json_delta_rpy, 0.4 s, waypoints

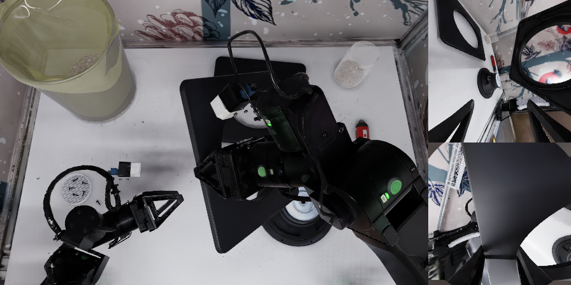R 259 12 381, 13 72 -68, 44 -65 -62, 48. L 241 96 175, 42 -90 -11, -24 -22 95, 86. Camera 147 2 848, 31 1 -95, 0 -100 -1

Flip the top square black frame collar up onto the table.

{"right": {"position": {"x": -6.2, "y": 3.3, "z": 34.9}, "rotation": {"roll": 21.6, "pitch": 9.6, "yaw": 0.6}, "grip": 0.03}, "left": {"position": {"x": -11.7, "y": -11.1, "z": 3.5}, "rotation": {"roll": -6.8, "pitch": 6.0, "yaw": -10.7}, "grip": 0.89}}
